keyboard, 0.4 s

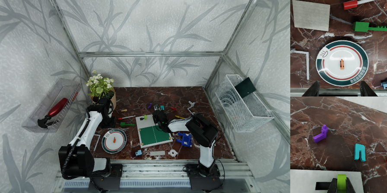R 103 843 524, -6 55 83, 96 -20 20, 12. L -245 748 368, 0 99 13, 100 0 1, 59. Camera 902, 0 77 64, 100 1 0

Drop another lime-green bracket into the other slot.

R> a3 r1 w4 j1 x12
